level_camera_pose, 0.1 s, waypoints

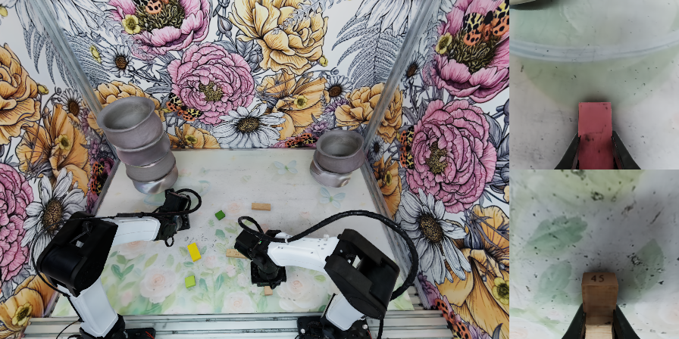R 46 844 268, 3 100 -2, 100 -2 6, 24. L -286 848 493, -14 80 58, 98 1 22, 28. Camera 862, 0 75 66, 100 0 0
R511711317503600498600498506024 L428712373486580558598501522028

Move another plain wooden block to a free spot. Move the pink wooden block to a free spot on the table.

R510711318500600499600500506012 L428712374486580559597500522012
